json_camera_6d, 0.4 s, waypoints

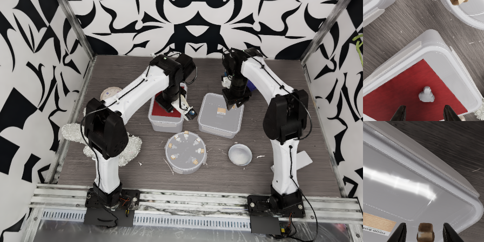R 220 -64 884, 5 58 81, 95 -27 13, 37. L -40 -58 818, -3 37 93, -69 67 -29, 40. Camera 843, -1 -47 -88
{"right": {"position": [0.220, -0.064, 0.884], "rotation": [-0.296, -0.770, 0.565, 0.954, -0.270, 0.131], "gripper": 0.037}, "left": {"position": [-0.040, -0.058, 0.818], "rotation": [0.727, 0.646, -0.232, -0.685, 0.669, -0.287], "gripper": 0.040}}

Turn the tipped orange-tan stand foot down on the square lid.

{"right": {"position": [0.221, -0.064, 0.883], "rotation": [-0.295, -0.774, 0.560, 0.954, -0.271, 0.128], "gripper": 0.017}, "left": {"position": [-0.040, -0.058, 0.818], "rotation": [0.729, 0.645, -0.231, -0.684, 0.671, -0.285], "gripper": 0.041}}
